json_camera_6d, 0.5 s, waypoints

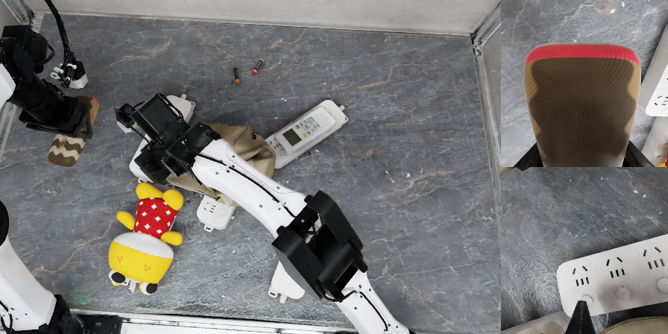R -206 -17 827, -53 9 84, 58 -68 44, 0. L -363 -75 813, 9 36 93, 97 19 -17, 62. Camera 841, 0 -34 -94
{"right": {"position": [-0.206, -0.017, 0.827], "rotation": [-0.616, -0.723, -0.312, 0.581, -0.684, 0.440], "gripper": 0.000}, "left": {"position": [-0.363, -0.075, 0.813], "rotation": [0.234, -0.913, 0.333, 0.968, 0.186, -0.171], "gripper": 0.062}}

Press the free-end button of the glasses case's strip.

{"right": {"position": [-0.204, -0.003, 0.855], "rotation": [-0.633, -0.725, -0.272, 0.587, -0.678, 0.442], "gripper": 0.000}, "left": {"position": [-0.363, -0.075, 0.813], "rotation": [0.236, -0.911, 0.338, 0.967, 0.186, -0.174], "gripper": 0.056}}
